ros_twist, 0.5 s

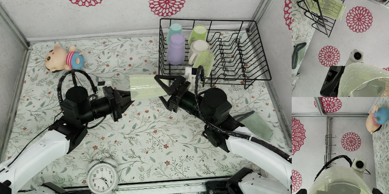R 303 -55 261, 62 78 -1, 0 -1 -100, 69. L 290 27 228, 39 -91 -15, 37 0 93, 6. Camera -40 -3 835, 47 -1 -88, -7 -100 -2

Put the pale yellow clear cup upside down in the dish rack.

right_twist: {linear: {x: 0.001, y: 0.000, z: 0.000}, angular: {x: 0.00, y: 0.01, z: -0.01}}
right_gripper: {position: 0.047}
left_twist: {linear: {x: -0.001, y: 0.000, z: 0.000}, angular: {x: 0.00, y: -0.01, z: 0.00}}
left_gripper: {position: 0.036}
